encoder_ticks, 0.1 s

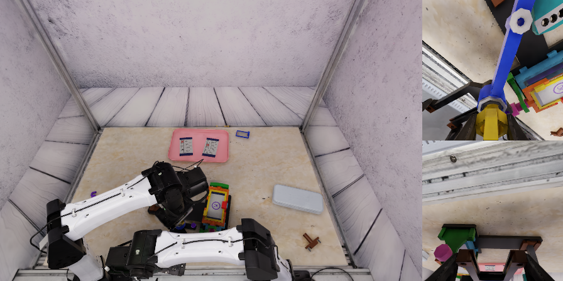R joints 90 114 105 -86 15 -79, 48 60 146, 27 -8 -96, 19 98 -3, 68. L joints -61 97 95 -88 -2 -109, 148 40 195, 3 0 -100, 73 -68 2, 30. Camera -133 -67 892, 66 0 -75, 0 -100 0
3077,3346,3243,1069,2214,1146,68,1353,3147,3131,1044,2024,811,30

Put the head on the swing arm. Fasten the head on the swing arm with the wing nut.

3077,3346,3243,1069,2213,1148,27,1352,3147,3118,1056,2024,1151,25
